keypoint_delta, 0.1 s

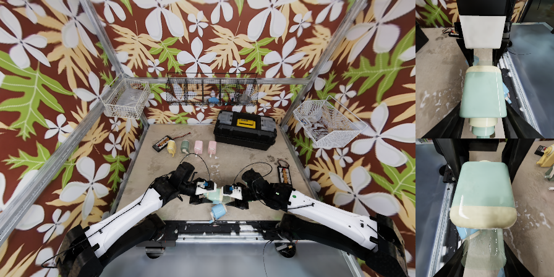R 98 667 167, -71 71 4, 6 1 100, 52. L 14 638 173, 82 57 -7, -8 -2 -100, 54. Camera 795, 0 78 63, 100 0 0

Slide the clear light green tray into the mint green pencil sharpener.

R492499500502501543497499461 L500500500503501541497499459
